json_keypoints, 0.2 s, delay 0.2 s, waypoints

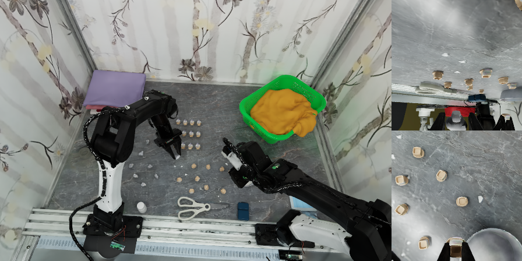R 201 -119 84, 36 36 -86, 71 -71 0, 13. L 265 104 81, -48 -39 -79, 64 -77 -2, 19. Camera -155 18 877, 56 1 -83, 5 -100 2
{"right": {"points": [157.6, -162.8, 187.3, 189.5, -107.6, 84.3, 212.7, -130.8, 84.3]}, "left": {"points": [323.0, 150.4, 175.7, 277.7, 89.0, 81.0, 252.4, 119.2, 81.7]}}

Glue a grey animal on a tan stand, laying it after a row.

{"right": {"points": [147.0, -138.1, 188.9, 200.7, -65.6, 108.7, 219.7, -85.0, 108.4]}, "left": {"points": [315.1, 99.6, 187.6, 271.8, 35.2, 94.4, 249.2, 60.4, 93.7]}}
